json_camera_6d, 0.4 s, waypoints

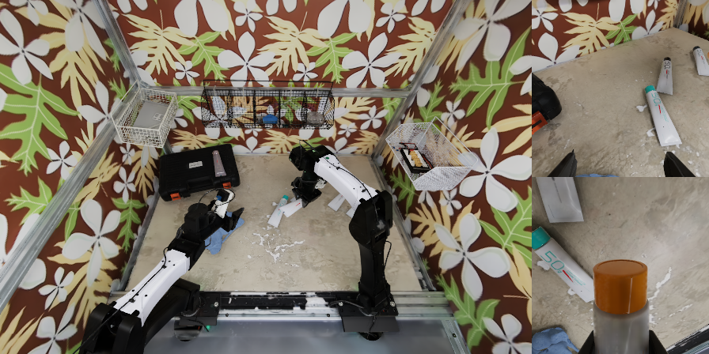R 141 99 860, -9 68 73, 61 61 -50, 32. L -116 108 805, 54 -40 74, 82 44 -36, 64. Camera 886, 1 -63 -78
{"right": {"position": [0.141, 0.099, 0.860], "rotation": [0.787, -0.401, 0.469, 0.611, 0.613, -0.501], "gripper": 0.032}, "left": {"position": [-0.116, 0.108, 0.805], "rotation": [0.183, -0.804, -0.565, 0.823, 0.440, -0.360], "gripper": 0.064}}

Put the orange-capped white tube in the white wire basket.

{"right": {"position": [0.141, 0.101, 0.860], "rotation": [0.787, -0.401, 0.468, 0.610, 0.616, -0.497], "gripper": 0.026}, "left": {"position": [-0.090, 0.119, 0.796], "rotation": [0.176, -0.773, -0.609, 0.768, 0.495, -0.407], "gripper": 0.070}}
